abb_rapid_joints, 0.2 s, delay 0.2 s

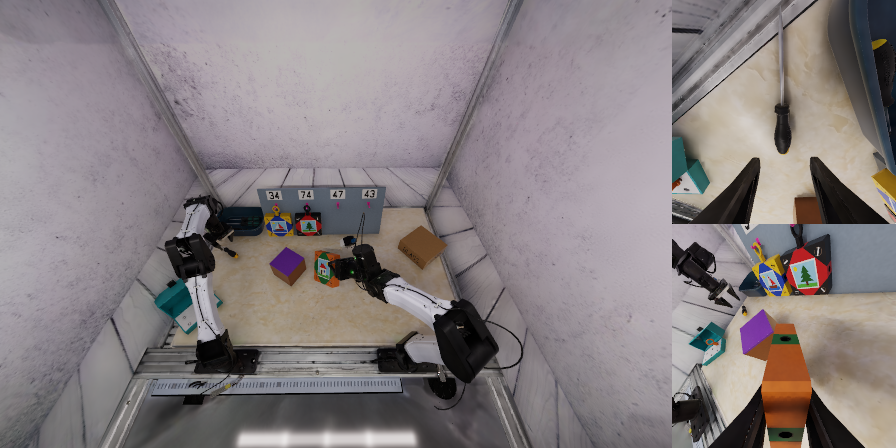R joints 34 74 38 3 -15 27, 294 -60 165, 54 66 -52, 44 -75 -50, 30. L joints 16 140 132 -83 1 -40, 453 439 81, 0 -1 -100, 84 -54 1, 50. Camera -142 -67 893, 66 0 -75, 0 -100 0
T_ROB_R: MoveAbsJ [33.7,73.6,37.8,2.9,-15.5,26.8], vmax, fine, tool0;
T_ROB_R: g_MoveTo 29.9;
T_ROB_L: MoveAbsJ [16.4,140.4,132.1,-82.7,0.7,-40.5], vmax, fine, tool0;
T_ROB_L: g_MoveTo 49.5;

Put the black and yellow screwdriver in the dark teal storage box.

T_ROB_R: g_MoveTo 0.0;
T_ROB_L: MoveAbsJ [15.7,139.7,123.9,-74.7,0.5,-41.3], vmax, fine, tool0;
T_ROB_L: g_MoveTo 49.6;
